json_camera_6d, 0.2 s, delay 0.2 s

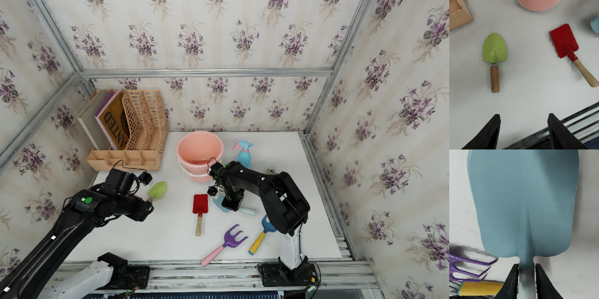R 47 249 878, 15 69 71, 40 -70 59, 19. L -292 207 738, 17 29 94, 91 32 -27, 57. Camera 875, 1 -65 -76
{"right": {"position": [0.047, 0.249, 0.878], "rotation": [-0.905, -0.198, 0.377, 0.400, -0.700, 0.592], "gripper": 0.019}, "left": {"position": [-0.292, 0.207, 0.738], "rotation": [0.377, -0.901, 0.213, 0.910, 0.317, -0.268], "gripper": 0.057}}

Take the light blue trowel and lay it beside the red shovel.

{"right": {"position": [0.035, 0.259, 0.816], "rotation": [-0.783, -0.363, 0.505, 0.610, -0.607, 0.510], "gripper": 0.000}, "left": {"position": [-0.260, 0.226, 0.710], "rotation": [0.317, -0.941, 0.121, 0.930, 0.283, -0.237], "gripper": 0.057}}
